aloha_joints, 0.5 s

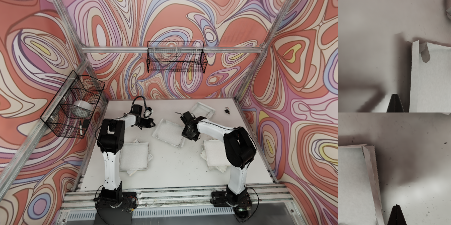R joints 32 111 78 -43 6 58, 358 -106 45, 24 4 -97, -44 -88 -15, 0. L joints -8 124 83 -20 35 0, 473 137 24, 29 -62 -73, -37 -77 51, 0. Camera -118 37 871, 64 -1 -77, -1 -100 1
[-0.145, 2.166, 1.441, -0.350, 0.618, -0.005, 0.00, 0.554, 1.938, 1.361, -0.757, 0.106, 1.012, 0.00]

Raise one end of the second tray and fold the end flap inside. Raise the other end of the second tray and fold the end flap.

[-0.158, 2.164, 1.420, -0.338, 0.593, -0.026, 0.00, 0.553, 1.958, 1.358, -0.742, 0.101, 1.008, 0.00]
